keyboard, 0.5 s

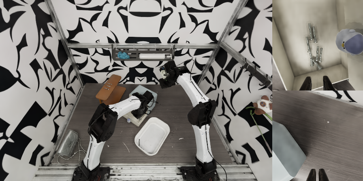R 212 607 638, -15 88 45, 95 0 31, 3. L 38 739 471, -1 97 25, 71 -17 68, 15. Camera 820, 2 72 69, 100 -2 0

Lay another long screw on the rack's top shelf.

R> x1 L> a1 r1
